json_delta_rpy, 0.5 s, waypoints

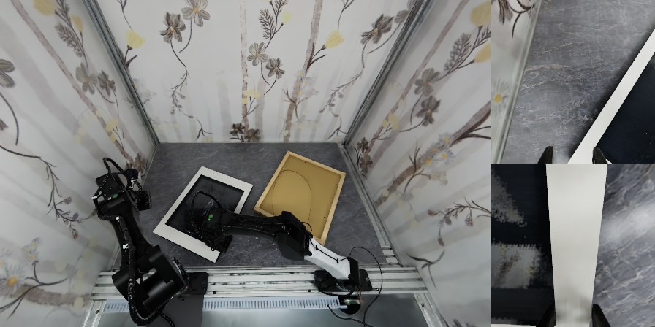R 132 167 31, 1 0 -100, -42 -91 -1, 24. L 260 455 184, 56 11 -82, 18 -98 -1, 28. Camera -137 74 880, 64 -2 -77, -2 -100 1

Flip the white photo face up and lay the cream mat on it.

{"right": {"position": {"x": 0.5, "y": -1.7, "z": -19.5}, "rotation": {"roll": -0.5, "pitch": -0.1, "yaw": -0.2}, "grip": 0.21}, "left": {"position": {"x": 0.1, "y": 0.1, "z": 0.1}}}
